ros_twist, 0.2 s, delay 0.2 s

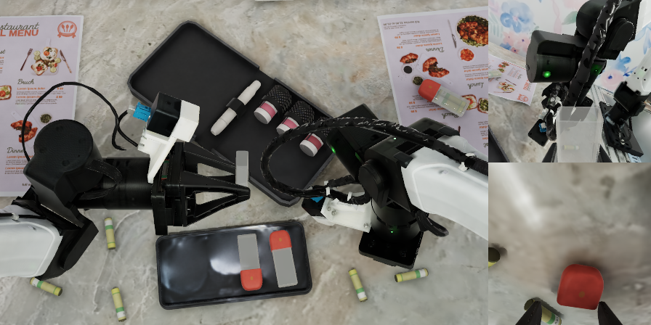R 205 -205 29, -10 -18 -98, 93 -36 -3, 42. L 236 0 178, -1 -100 -1, -90 1 44, 25. Camera 3 -4 850, 36 0 -93, 0 -100 0

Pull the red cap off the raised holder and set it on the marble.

right_twist: {linear: {x: -0.082, y: -0.034, z: -0.019}, angular: {x: 0.34, y: -0.09, z: 1.05}}
right_gripper: {position: 0.028}
left_twist: {linear: {x: 0.000, y: 0.000, z: 0.000}, angular: {x: 0.00, y: 0.00, z: 0.00}}
left_gripper: {position: 0.000}
